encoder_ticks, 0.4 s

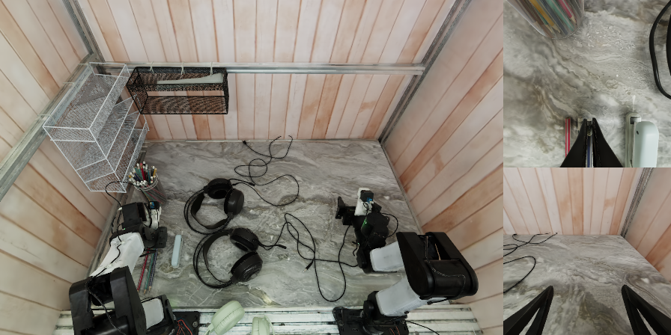R joints 0 91 11 68 3 -2, 364 -318 98, 97 -7 -21, -6 -100 3, 94. L joints 18 74 33 -26 6 17, 262 371 32, 41 2 -91, 0 -100 -2, 7. Camera -108 55 889, 62 -1 -79, -1 -100 0
2044,3080,2177,2819,2085,2029,94,2254,2886,2428,1750,2120,2245,7

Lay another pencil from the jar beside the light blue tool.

2044,3080,2177,2819,2085,2029,94,2253,2905,2409,1762,2125,2241,2
